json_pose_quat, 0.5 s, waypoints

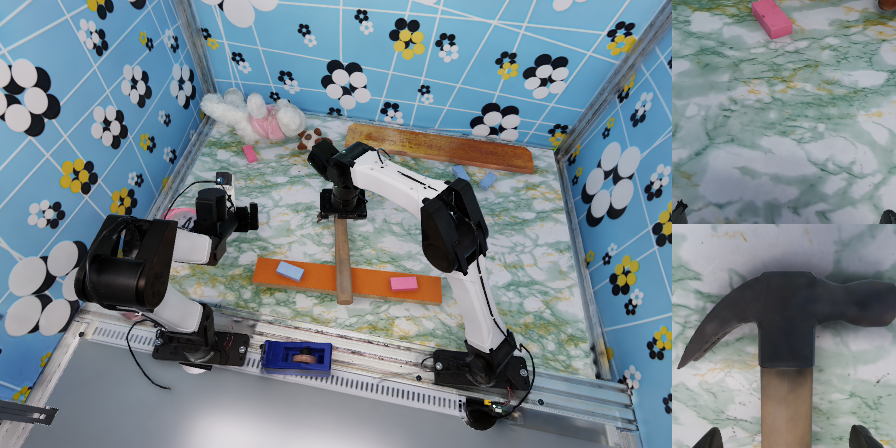R 334 22 72, 14 3 -99, 11 -99 -2, 65. L 350 297 59, 84 0 -54, 3 -100 5, 91. Camera -193 13 851, 54 2 -84, 8 -100 2
{"right": {"position": [0.334, 0.022, 0.072], "rotation": [0.012, -0.996, -0.053, -0.072], "gripper": 0.065}, "left": {"position": [0.350, 0.297, 0.059], "rotation": [0.013, 0.878, 0.026, 0.477], "gripper": 0.091}}

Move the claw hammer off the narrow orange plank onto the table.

{"right": {"position": [0.331, 0.022, 0.071], "rotation": [0.005, -0.997, -0.053, -0.064]}}
